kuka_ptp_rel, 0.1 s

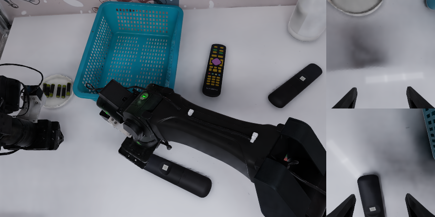R joints 56 122 99 -57 5 -5, 262 57 69, 15 10 -98, 86 -51 8, 72. L joints 6 78 46 -41 6 4, 274 312 65, 28 -7 -96, 0 -100 7, 69. Camera 10 -15 724, 47 4 -88, 3 -100 -3

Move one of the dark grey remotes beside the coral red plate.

R: PTP_REL {A1 0.11, A2 0.40, A3 -0.26, A4 0.42, A5 -0.01, A6 -0.09}
R: GRIP(71.5)
L: PTP_REL {A1 -0.85, A2 -1.52, A3 -0.92, A4 -0.01, A5 -0.46, A6 -0.50}
L: GRIP(70.0)
